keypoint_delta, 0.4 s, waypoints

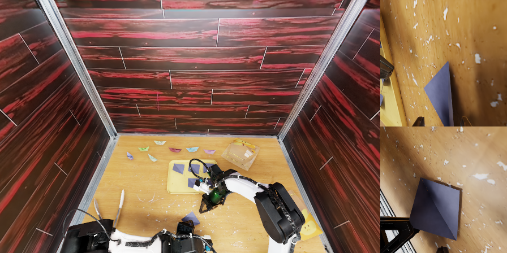R 45 834 270, -60 71 -36, 58 70 42, 0. L -8 847 210, 30 69 66, -16 72 -68, 26. Camera 888, -1 71 70, 100 1 0

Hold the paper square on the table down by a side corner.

R500500500499500500499500500 L496503502497499503496491508
